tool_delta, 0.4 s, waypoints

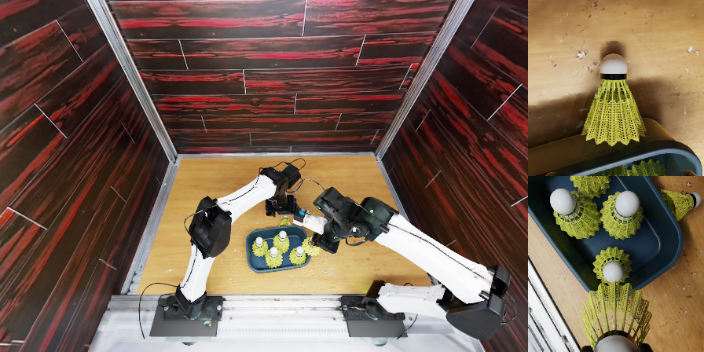R 151 657 277, -32 93 16, 45 0 89, 25. L 63 766 428, 19 98 3, 98 -19 -6, 65. Camera 884, -2 77 63, 100 2 0

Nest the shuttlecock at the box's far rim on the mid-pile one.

R500500500500500500494 L497496509503497501501
